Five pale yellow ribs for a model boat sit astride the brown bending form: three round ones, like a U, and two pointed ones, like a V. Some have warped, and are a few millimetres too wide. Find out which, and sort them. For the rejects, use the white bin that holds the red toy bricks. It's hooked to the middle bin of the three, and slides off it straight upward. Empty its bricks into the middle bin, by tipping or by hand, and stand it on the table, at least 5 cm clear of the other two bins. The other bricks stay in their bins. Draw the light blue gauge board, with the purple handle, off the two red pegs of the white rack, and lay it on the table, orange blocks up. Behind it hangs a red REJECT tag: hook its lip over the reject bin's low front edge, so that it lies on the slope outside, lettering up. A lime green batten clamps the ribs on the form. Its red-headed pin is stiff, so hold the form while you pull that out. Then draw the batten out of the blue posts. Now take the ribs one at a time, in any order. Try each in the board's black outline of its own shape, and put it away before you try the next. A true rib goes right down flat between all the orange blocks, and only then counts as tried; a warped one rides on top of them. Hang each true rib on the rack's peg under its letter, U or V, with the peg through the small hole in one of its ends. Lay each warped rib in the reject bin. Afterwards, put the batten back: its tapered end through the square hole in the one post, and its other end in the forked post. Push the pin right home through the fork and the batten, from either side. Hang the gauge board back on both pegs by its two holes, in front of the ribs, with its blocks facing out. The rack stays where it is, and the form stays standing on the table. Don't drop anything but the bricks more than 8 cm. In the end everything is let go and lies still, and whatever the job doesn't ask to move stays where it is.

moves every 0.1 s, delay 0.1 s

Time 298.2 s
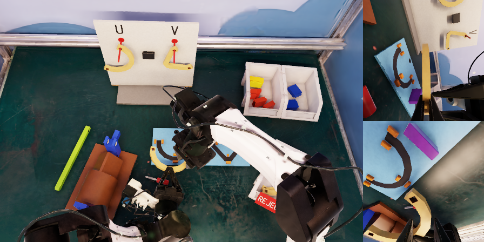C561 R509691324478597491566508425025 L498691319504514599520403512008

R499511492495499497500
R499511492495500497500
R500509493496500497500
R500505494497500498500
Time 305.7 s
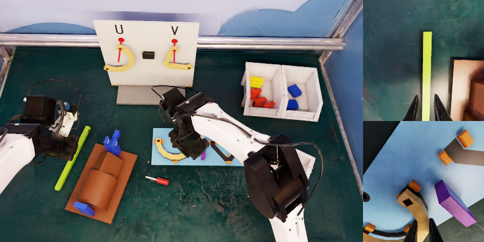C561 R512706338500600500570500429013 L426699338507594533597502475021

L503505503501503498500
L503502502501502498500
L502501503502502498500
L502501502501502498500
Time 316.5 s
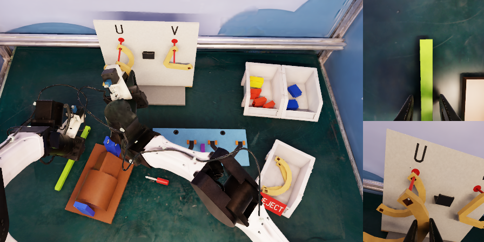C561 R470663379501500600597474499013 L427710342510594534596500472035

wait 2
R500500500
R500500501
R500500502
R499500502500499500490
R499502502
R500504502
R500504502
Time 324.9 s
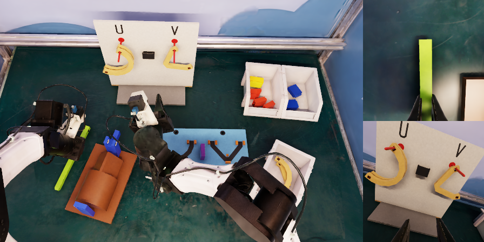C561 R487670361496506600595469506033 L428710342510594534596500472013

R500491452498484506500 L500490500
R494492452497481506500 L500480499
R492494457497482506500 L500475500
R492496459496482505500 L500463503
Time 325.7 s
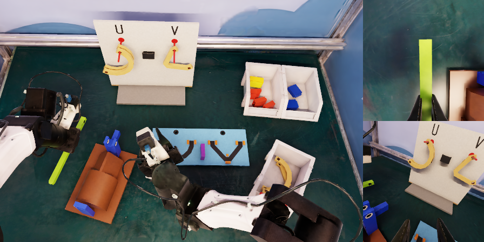C561 R486673336465516592589475538033 L428695343510593536596501472013

R495506456494482501500 L514464487499500508490
R494507454493482501500 L518471485500498511490
R494509452493481501500 L522479484502496515490
R496509456493482501500 L522486484503496516490
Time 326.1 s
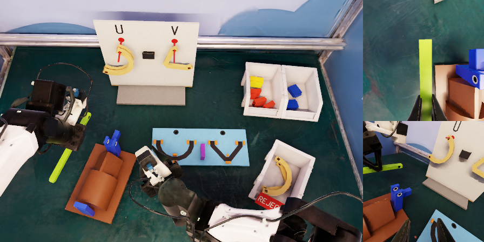C561 R483676323449522583581479555033 L435684339505593537594508468013

R496509455493482501500 L521486485505494517490
R496509454493482501500 L518486486506493518490
R496508455494482501500 L515486488506492518490
R497509454493482501500 L514486491507492517490
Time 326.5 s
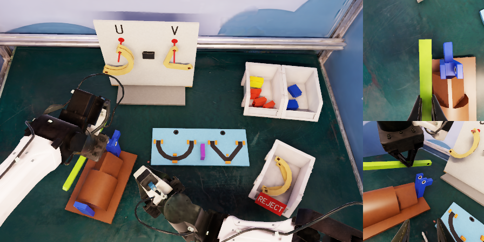C561 R481680310435528571570483570033 L447681333492592539591523466013

R497509453493482501500 L512486494507492516490
R497509455493483501500 L508491495506492515490
R497509454493482501500 L502504498504493512490
R498510453493481501500 L495515501503493510490
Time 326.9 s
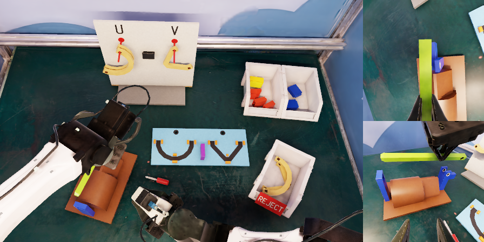C561 R479683297424532557556488582033 L455677329481588544588535468013

R499509456494482501500 L492519503502494507490
R490509458493481501500 L492518504501495506490
R481508462493480501500 L493513505501496505490
R481506470494483502500 L495508506501496504490
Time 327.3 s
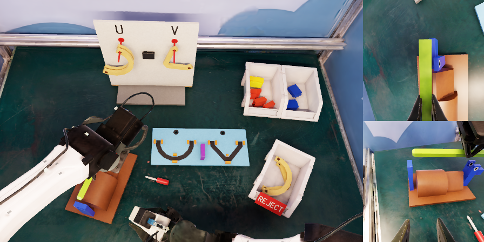C561 R477687285416537540541494591033 L455680328477586545588539471013

R474503488496488502500 L494507505501497504490
R470496503498493503500 L494507504500497505490
R468491511499495504500 L494507504500497505490
R474492514500497503500 L495507503500498504490
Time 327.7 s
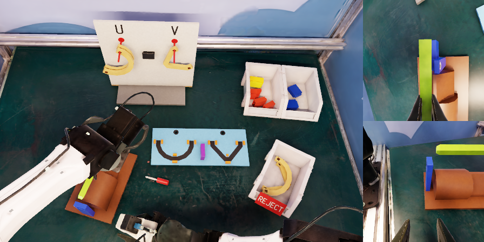C561 R467690282412539528531499595033 L454681329475586545587540472013

R485496510501498502500 L497503502501498503490
R489499507 L498500501
R490500506
R490498507
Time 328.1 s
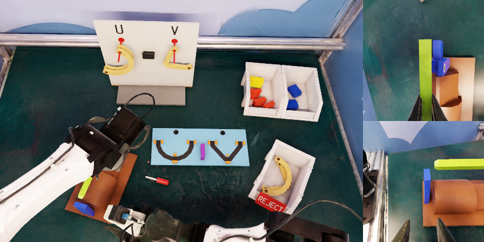C561 R463689285412538528530501595033 L454682329472585545587542474013

R491497507
R494499505
R494500505
R494501505
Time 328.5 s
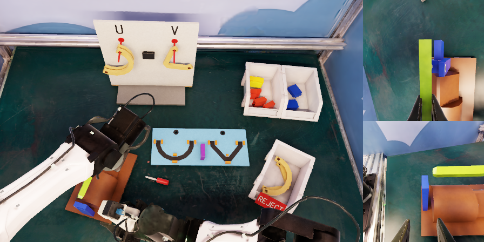C561 R459689287411537528530501595033 L453682330471585545587543475013

R494500506
R497499504
R500499502
hold
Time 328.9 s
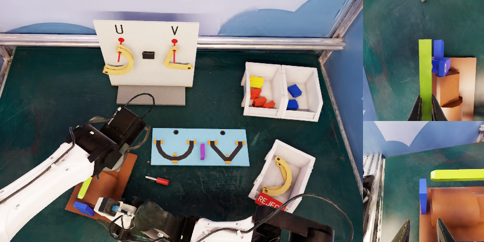C561 R457689289411537528530501595033 L453682329471585545587543475013

hold
hold
R494503503502498500488 L500504500
R488506506502498500488 L499507501
R482508506501498500493 L499509501
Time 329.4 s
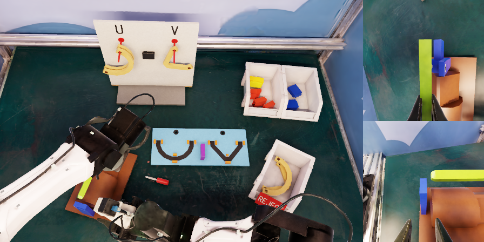C561 R456690290411538527529500596023 L453683329471585545587543474013

R480506504 L501508502
R479503503 L503506502501501498490
R481502503 L505505502
R486502501 L505503502
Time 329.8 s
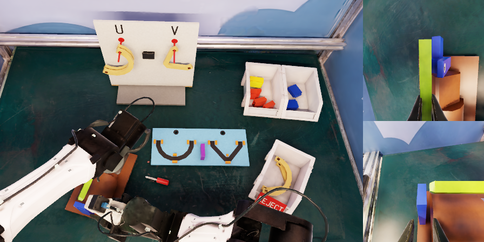C561 R450693291411538527529500596023 L453685329471585544586543474013

R493501499 L505503502500501497490
R496499498 L505504501500500496490
R498498497 L505505500499500494490
R498498497 L505505500498501492490
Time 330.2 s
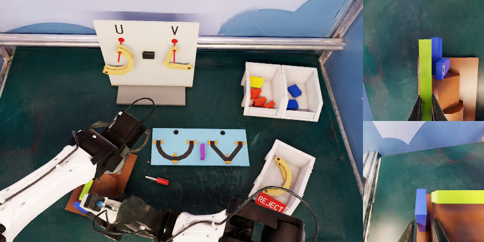C561 R448694292411538527529500596023 L453686329472585545587543474013

R498499497 L505504500497501487490
R498499497 L504504500495501483490
R498499498 L503503499494501481490
R499499499 L503503499494502480490
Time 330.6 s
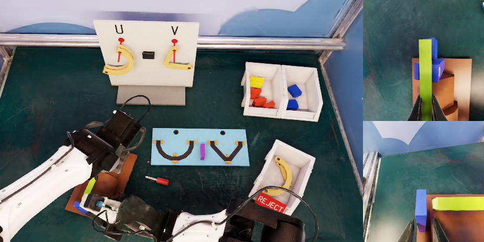C561 R448694292411538527529500596023 L454688329480588543591533474013

L502504498494502480490
L502505498493503480490
L501505498493503482490
L500504497494503484490
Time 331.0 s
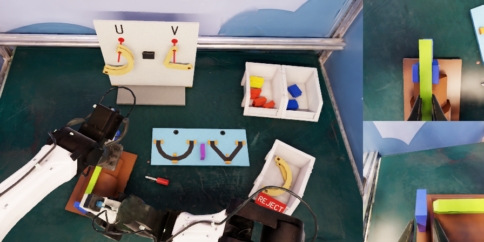C561 R448694292411538527529500596023 L454689330497593538596514474013

L501501496496503488490
L501499495498503492490
L501499495499503495490
L501499496499503496490
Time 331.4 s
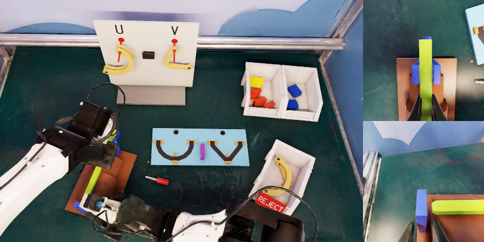C561 R448693292411537527528500596023 L454690330507594534596503473013

L501499496499503497490
L501499496499502498490
L501499496499502498490
L501499496499502498490
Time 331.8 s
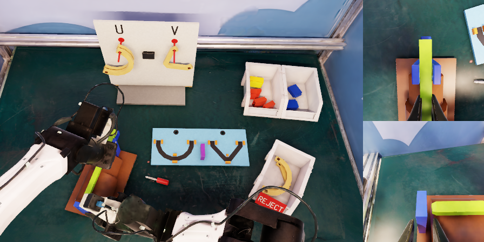C561 R448693292411537527528500596023 L454690330508594535596502473013

L501499496
L501499496
L501498496
L501499497
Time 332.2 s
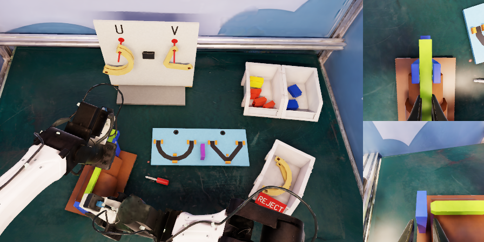C561 R448693292411537527528500596023 L453690329509594534596501472013

L501499498
hold
hold
R500501500500500500478
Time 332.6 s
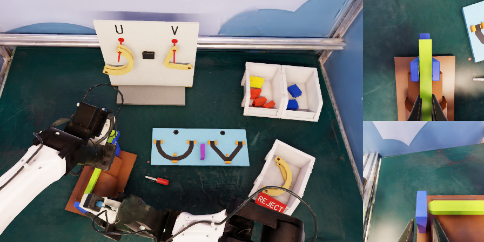C561 R448693292411537527528500596023 L453690329509594534596500472013

R500501500500500500478
R500500500500500500489
R500501501501501500489
R500500501501501500489
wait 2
L500499499
L499499497
L498499495
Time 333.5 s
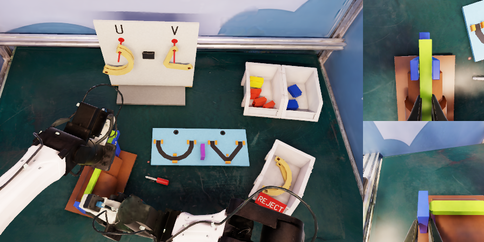C561 R448693292411537526528500596012 L453690328509594533596500472013

L498499494
L498499494
L499499493
L499499495
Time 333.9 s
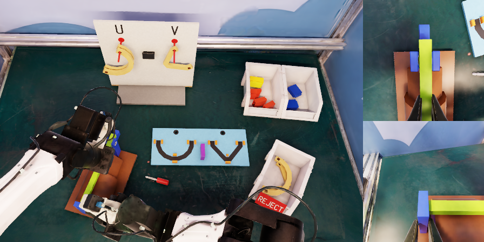C561 R448693292411537526528500596012 L453690326510594533596500472013

L498500496
L498500496
L498500497
hold
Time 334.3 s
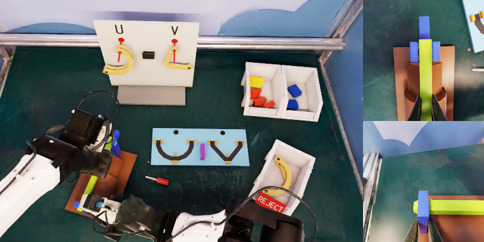C561 R448693292411537526528500596012 L452690323510594532596499471013

hold
L500500502
L500500502
L500500502
L500500502
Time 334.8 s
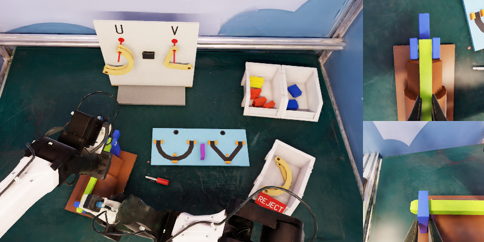C561 R448693292411537526528500596012 L452690323510594533596500471013

L500500502
L500500502
L500500502
hold
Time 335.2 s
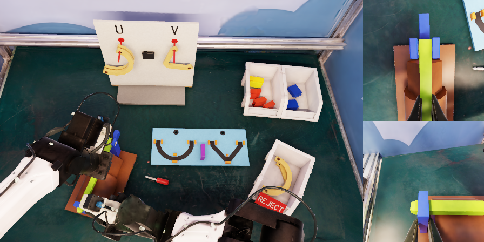C561 R448693292411537526528500596012 L452690323510594533596500472013

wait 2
R501501500500500499524 L500499502
R500500500500500500524 L499499503
R500501500499500500519 L499499503
L500499503
R515496499497501500500 L500499503
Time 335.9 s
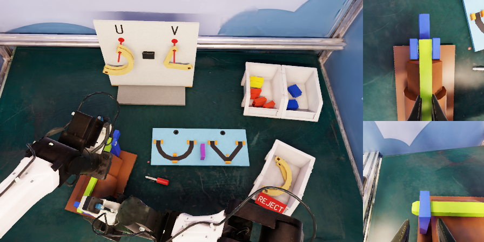C561 R447693292411536527528497596034 L452690323510594533596500472013

R528491496497501500500 L500499503
R540492501496501497500 L500499503
R542485509497501497500 L501499502
R543486518497501497500 L501499502
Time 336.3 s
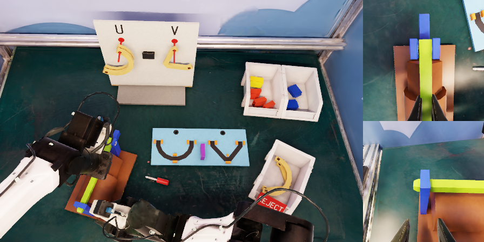C561 R456695291412540527528497596034 L452690323510594533596500472013

R532495512497500496500 L501499502
R533506509495498493500 L501499502
R535510508495497491500 L501499502
R543510511494497490500 L501499502
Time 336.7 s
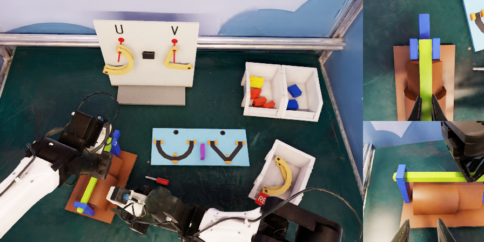C561 R465693297414543529531497595034 L452690323510594533596500472013

R535506510495498492500 L501499502
R533506507495497492500
R536510505495496491500
R544512508494497490500
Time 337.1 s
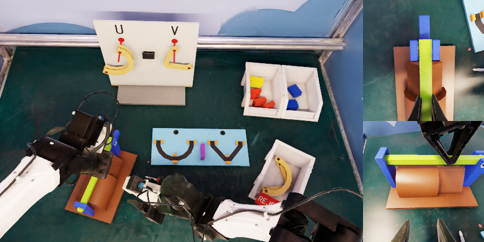C561 R477695303419551528531497595034 L452690323510594533596500472013

R536509506494497492500
R534509504494496492500
R534511501493496491500
R536511503493497491500
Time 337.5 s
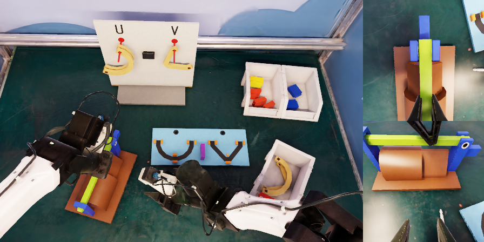C561 R486697309422556528532496595034 L452690323510594533596500472013

R534510501494497492500
R525508495494496494500
R521507493494496495500
R518506492494496496500
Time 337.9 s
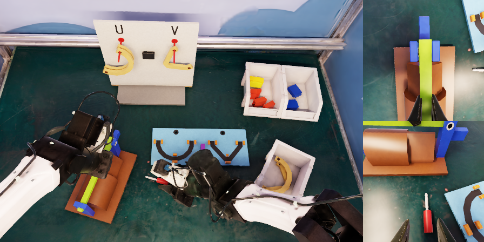C561 R495700313427562528532495595034 L452690324510594534596500472013

R518504493494497497500
R516503494494497497500
R515502493494498498500
R514501493494498498500
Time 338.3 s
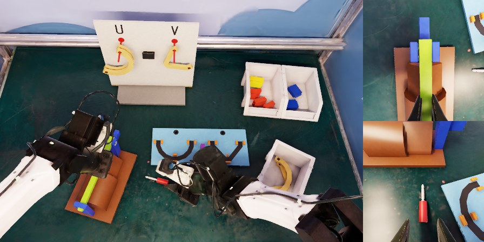C561 R498701314429565526531495595034 L452690324510594534596500472013

R513500494495498498500
R512499494495498499500
R509498493495498499500
R506497492495498500500
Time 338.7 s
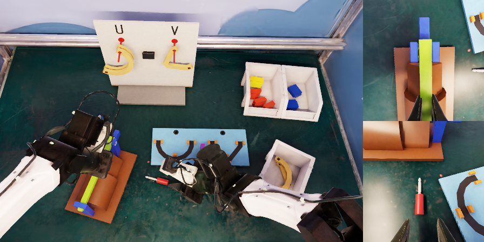C561 R501703315431567526531495595034 L452690324510594534596500472013

R504496492495498501500
R503495493496498501500
R503495493496499501500
R503495493496499501500
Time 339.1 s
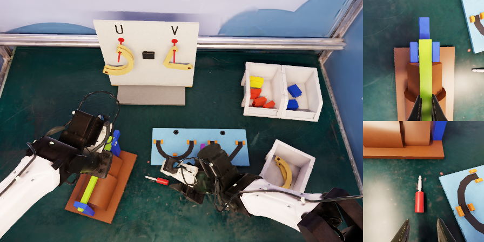C561 R502703315431568525530496595034 L452690324510594534596500472013

R503495494496499501500
R502498496497499501500
R501500497
R500501499
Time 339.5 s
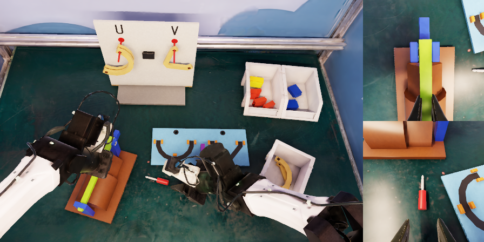C561 R502701313430568522529499596034 L452690324510594534596500472013

hold
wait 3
R494505502
R488510503
R487510503
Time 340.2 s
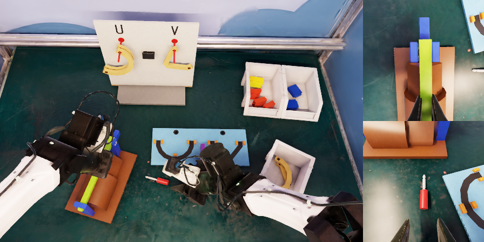C561 R502702313430568521529499596034 L452690324510594534596500472013

R486512505
R485509507
R485509508
R489507507
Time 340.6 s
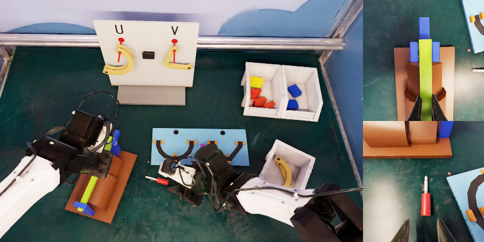C561 R499705313429568520528501596034 L452690324510594534596500472013

R491506507
R491506507
R490508507
R489509506
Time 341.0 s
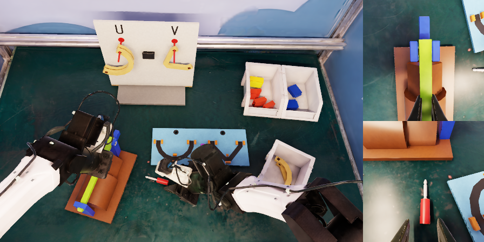C561 R497706314429568520528501596034 L452690323510594533596500472013

R490509506
R492507506
R494504505
R496503504
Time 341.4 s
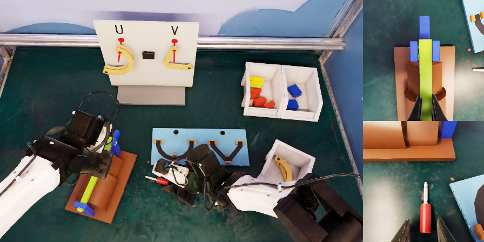C561 R495708314429568520528501596034 L452690323510594533596500472013

R496503504
R496503504
R496504504
R497503503
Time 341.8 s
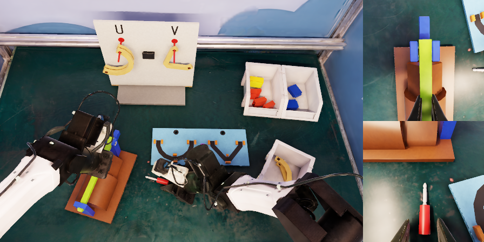C561 R495708315429568521528500596034 L452690323510594533596500472013

R499502502
hold
hold
hold
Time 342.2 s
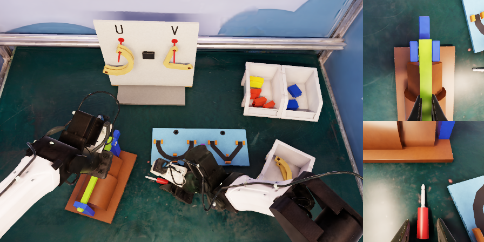C561 R494709316430568523529499596034 L452690323510594533596500472013

hold
hold
R500501499499499500465
R500501499499499500465
R500501499499499500486
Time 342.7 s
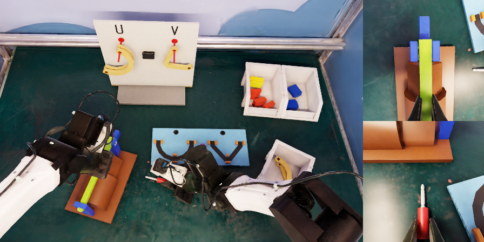C561 R494709316430568523530499596014 L452690323510594533596500472013

R500500499499499500488
R500501498499499500488
R500500498499499500488
R500501498
hold
R502486499
R503472500498500500490
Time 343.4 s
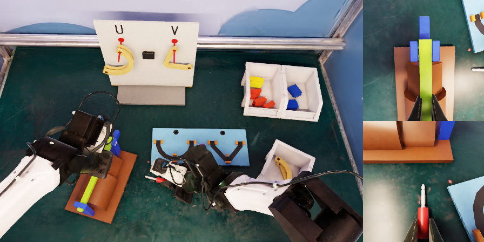C561 R494709316430568522529499596013 L452690323510594533596500472013

R505453499492500504490
R508437499487501509490
R508438501481501511490
R507448498476500511490
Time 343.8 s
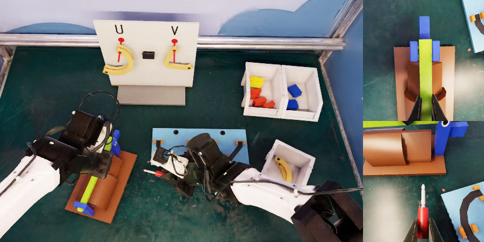C561 R494695318426565518529506595013 L452690323510594533596500472013

R497470501472499511490
R489485504470499511490
R480502511472499510490
R476513515474499509490
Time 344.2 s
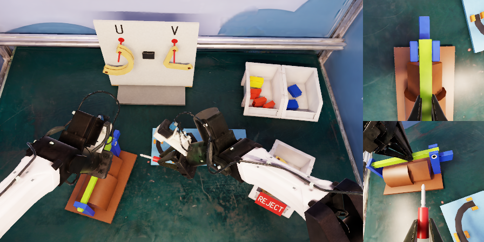C561 R491684324418557504527533590013 L452690323510594533596500472013

R477513516478499508490
R484504511486500507490
R485497510490500507490
R485495509493500507490
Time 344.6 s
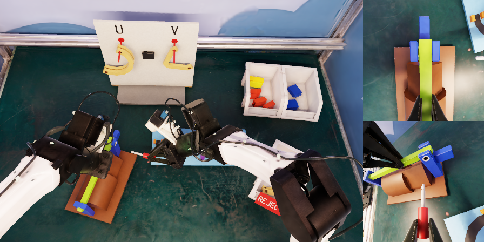C561 R485690327416554494526550583013 L452690323510594533596500472013

R483497511494499506490
R486500508495499505490
R488498504496499504490
R489496502498499503490
